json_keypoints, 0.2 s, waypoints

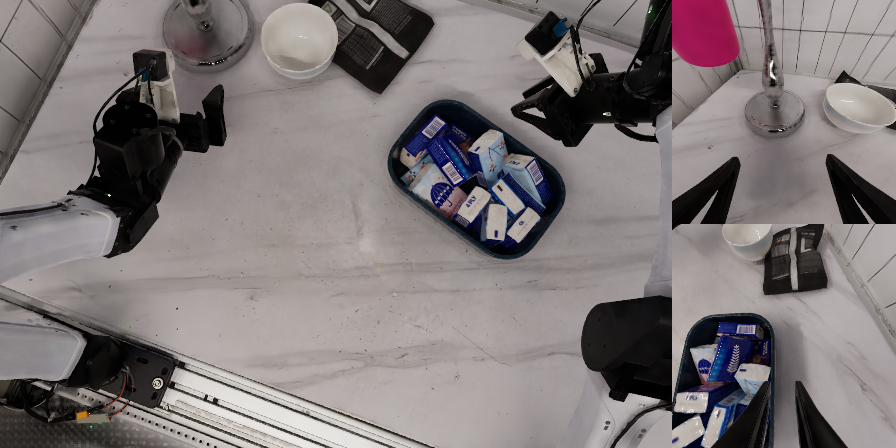R 519 -139 127, 14 59 -79, 93 -35 -9, 25. L 400 321 83, 90 17 -40, 20 -98 3, 90. Camera 145 0 751, 20 7 -98, 34 -94 0
{"right": {"points": [502.0, -210.0, 221.8, 498.4, -131.1, 128.7, 540.1, -146.7, 124.6]}, "left": {"points": [291.4, 300.5, 130.7, 410.7, 267.5, 85.1, 388.7, 374.8, 81.5]}}

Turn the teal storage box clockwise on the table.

{"right": {"points": [498.9, -206.6, 217.2, 490.4, -126.4, 125.6, 531.8, -141.1, 119.6]}}
